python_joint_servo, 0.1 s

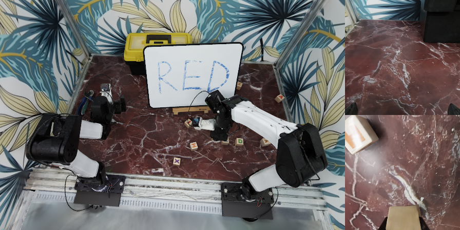R joints 31 87 58 -60 0 -48, 217 -175 74, -2 1 -100, 98 -20 -2, 29. L joints 0 89 20 46 -7 -1, 381 318 85, 91 10 -39, 10 -99 -2, 93. Camera -116 2 841, 49 2 -87, 6 -100 1
right.servo_j([0.537, 1.525, 1.012, -1.046, -0.003, -0.833])
right.gripper.move(0.029)
left.servo_j([-0.002, 1.547, 0.344, 0.810, -0.114, -0.023])
left.gripper.move(0.093)

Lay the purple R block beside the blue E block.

right.servo_j([0.551, 1.581, 0.979, -0.957, 0.018, -1.006])
right.gripper.move(0.000)
